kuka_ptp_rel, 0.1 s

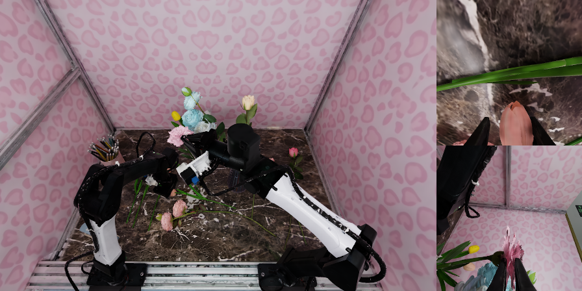R joints 46 76 80 -8 -16 -95, 270 32 441, 47 88 -7, -2 9 100, 11. L joints -22 111 74 -52 3 -92, 319 162 24, -2 -5 -100, 94 -34 0, 43. Camera -125 -67 885, 65 1 -76, 0 -100 -1

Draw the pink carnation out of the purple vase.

R: GRIP(0.0)
L: GRIP(43.9)
